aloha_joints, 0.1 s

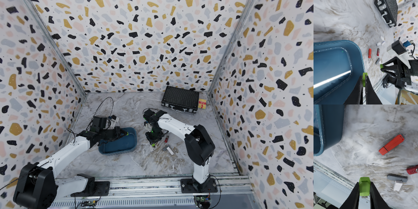R joints 41 107 83 -66 -17 12, 229 -44 91, -18 21 -96, 45 -85 -27, 17. L joints -16 73 41 -20 35 -35, 273 124 134, 34 -70 -63, -5 -68 73, 7. Camera -102 -52 880, 63 -3 -78, -3 -100 1
[-0.278, 1.268, 0.720, -0.357, 0.612, -0.604, 0.08, 0.715, 1.873, 1.440, -1.149, -0.292, 0.211, 0.18]

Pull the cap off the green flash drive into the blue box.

[-0.180, 1.291, 0.723, -0.392, 0.662, -0.249, 0.00, 0.812, 1.767, 1.341, -1.076, -0.185, -0.372, 0.00]
